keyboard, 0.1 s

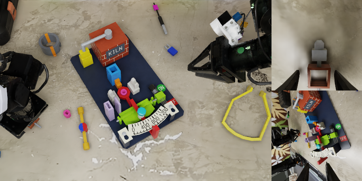R 148 513 321, -69 70 16, 71 70 2, 31. L -280 694 268, -21 97 13, 54 0 84, 61. Camera 709, 2 89 46, 100 -2 0

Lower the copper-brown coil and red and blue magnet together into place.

-
